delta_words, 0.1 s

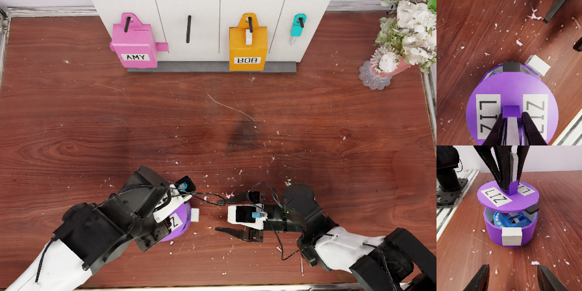R 14 793 39, -96 27 5, 5 1 100, 50. L -113 746 41, 25 95 16, 57 -1 -82, 17. Camera 859, 1 97 24, 100 -1 0

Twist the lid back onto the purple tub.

R right 0 tipaway 0 open 1 L right 6 away 3 tipaway 1 tipright 1 close 17
